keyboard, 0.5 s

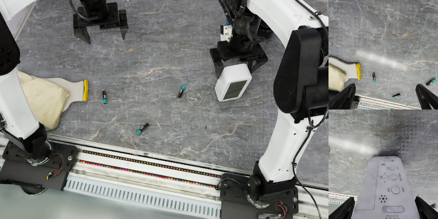R 192 599 376, 3 97 -23, 99 0 16, 90. L -170 566 473, 0 100 -1, 99 0 16, 91. Camera 710, 0 92 40, 100 1 0

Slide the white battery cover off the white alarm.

-
